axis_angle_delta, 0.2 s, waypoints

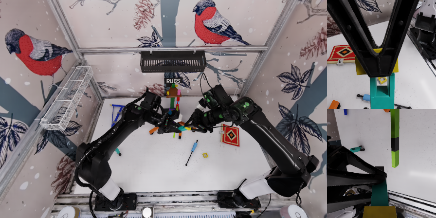R 236 -50 329, 19 61 -77, -12 -76 -64, 25. L 250 -10 287, -18 -88 -43, -96 26 -14, 20. Camera -126 65 876, 65 -1 -76, -2 -100 -1

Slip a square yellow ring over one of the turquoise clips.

right position: -0.3 -0.2 0.3; rotation: 0.79 0.42 -0.44 1.0; gripper: 0.0
left position: -0.2 -0.1 0.2; rotation: -0.78 0.16 -0.61 1.1; gripper: 0.0
